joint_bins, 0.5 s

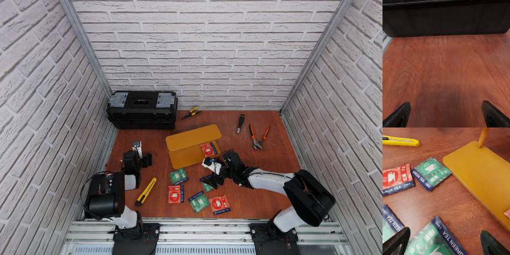R joints 38 89 37 7 -24 -22, 257 -22 66, 26 71 -65, 94 -35 -2, 88. L joints 8 90 22 38 2 6, 374 346 58, 86 8 -51, 5 -100 -7, 89. Camera -115 62 931, 61 0 -79, 0 -100 0

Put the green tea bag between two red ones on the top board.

138 138 152 67 104 62 255 128 128 128 128 128 128 255
